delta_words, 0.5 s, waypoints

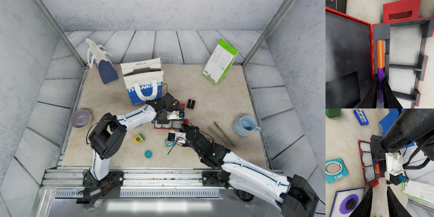R 100 734 234, -36 60 71, 17 -71 68, 30. L 21 827 332, 25 95 21, -3 22 -97, 10. Camera 850, 0 90 43, 100 0 0

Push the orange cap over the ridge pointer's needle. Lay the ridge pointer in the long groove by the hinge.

R right 0 open 1 L open 15
